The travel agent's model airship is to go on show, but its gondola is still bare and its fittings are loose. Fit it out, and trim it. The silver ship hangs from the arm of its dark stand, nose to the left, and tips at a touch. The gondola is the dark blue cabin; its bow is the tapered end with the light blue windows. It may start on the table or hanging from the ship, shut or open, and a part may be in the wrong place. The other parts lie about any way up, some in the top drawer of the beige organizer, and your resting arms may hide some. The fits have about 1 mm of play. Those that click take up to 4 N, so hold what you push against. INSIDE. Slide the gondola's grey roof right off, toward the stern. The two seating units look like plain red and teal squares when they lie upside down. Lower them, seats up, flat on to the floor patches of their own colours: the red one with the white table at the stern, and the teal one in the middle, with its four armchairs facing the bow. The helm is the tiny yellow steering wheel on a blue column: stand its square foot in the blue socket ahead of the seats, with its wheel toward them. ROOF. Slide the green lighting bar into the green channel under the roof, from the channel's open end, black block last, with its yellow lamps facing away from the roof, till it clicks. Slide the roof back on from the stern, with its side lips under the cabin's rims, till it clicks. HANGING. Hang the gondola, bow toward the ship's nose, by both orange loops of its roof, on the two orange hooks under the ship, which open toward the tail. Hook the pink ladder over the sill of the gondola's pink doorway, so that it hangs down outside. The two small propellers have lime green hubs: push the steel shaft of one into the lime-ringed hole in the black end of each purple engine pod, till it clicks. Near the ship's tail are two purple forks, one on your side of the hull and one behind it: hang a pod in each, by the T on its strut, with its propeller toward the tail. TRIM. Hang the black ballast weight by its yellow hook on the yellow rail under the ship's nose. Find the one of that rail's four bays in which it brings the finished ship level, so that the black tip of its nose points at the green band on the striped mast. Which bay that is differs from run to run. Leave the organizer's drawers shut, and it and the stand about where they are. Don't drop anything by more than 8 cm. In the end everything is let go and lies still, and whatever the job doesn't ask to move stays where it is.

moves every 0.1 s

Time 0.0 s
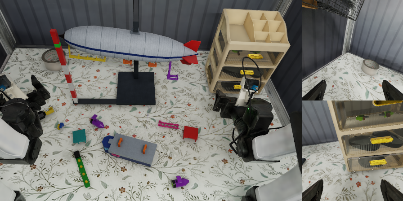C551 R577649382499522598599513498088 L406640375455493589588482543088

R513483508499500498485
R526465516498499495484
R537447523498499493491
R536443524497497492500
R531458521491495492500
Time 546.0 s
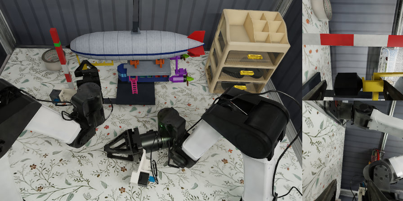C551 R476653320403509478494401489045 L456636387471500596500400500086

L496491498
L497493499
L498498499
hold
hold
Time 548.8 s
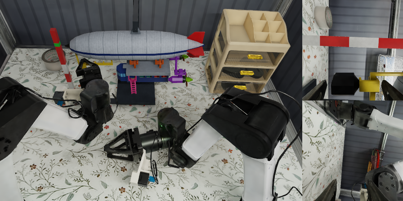C551 R476653320403509478494401489045 L456634387457500590499400500086

L497498499
L498498500
L499498500
hold
hold
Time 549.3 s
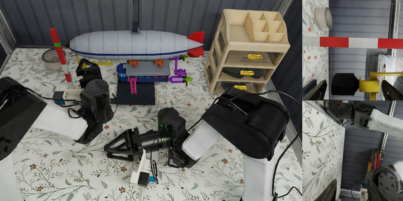C551 R476653320403509478494401489045 L456634387457500590500400500086

hold
L500499499500500499470
L500499499500500499470
L499499499500500499484
L498501499500499500491
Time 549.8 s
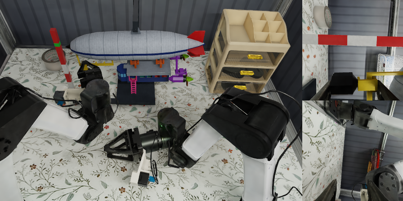C551 R476653320403509478494401489045 L456634387458500591500400499066

L498501499500499500491
L499501499500499500491
hold
hold
hold
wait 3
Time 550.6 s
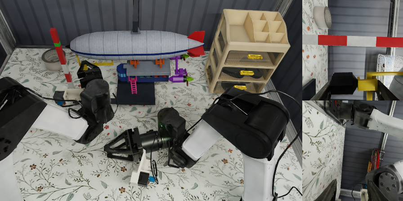C551 R476653320403509478494401489045 L456633387457499590499400499066

hold
hold
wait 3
L496499500500501503490
L493496499501501505490
L491493499501501507490
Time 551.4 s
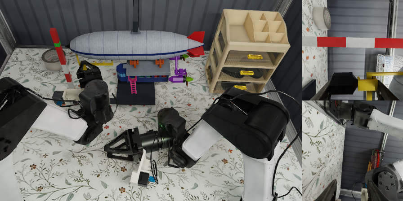C551 R476653320403509478494401489045 L455633386458498591501400499066

L489490499502501508490
L488489499501500508490
L488487499501500508490
L487486499501499508490
L487484499501499508490
